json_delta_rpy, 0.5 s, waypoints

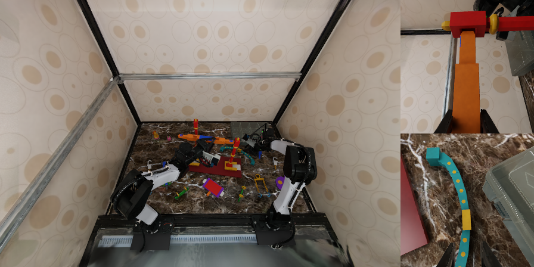R 433 -257 63, 38 52 -76, 84 -53 6, 25. L 344 -9 276, 60 -80 3, 5 -1 -100, 26. Camera -126 71 897, 65 -2 -76, -2 -100 0

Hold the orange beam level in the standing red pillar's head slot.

{"right": {"position": {"x": -0.5, "y": 0.0, "z": -0.2}, "rotation": {"roll": 0.0, "pitch": 0.1, "yaw": -0.4}}, "left": {"position": {"x": -2.3, "y": -16.3, "z": -0.6}, "rotation": {"roll": 0.0, "pitch": 0.1, "yaw": 0.2}, "grip": 0.15}}
